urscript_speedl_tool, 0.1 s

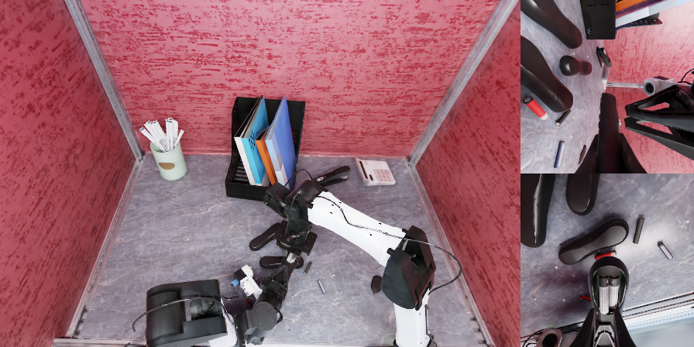R 99 772 357, -5 99 -12, 89 -1 -46, 17. L 77 801 315, 46 13 88, 6 -99 12, 20. Camera 910, 1 76 65, 100 -1 0

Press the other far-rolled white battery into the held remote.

speedl(in_tool([0.003, 0.000, 0.001, 0.00, 0.00, 0.00]), a=5) # right
rq_move(211) # right
speedl(in_tool([0.000, 0.000, 0.000, 0.00, 0.00, 0.00]), a=5) # left
rq_move(255) # left
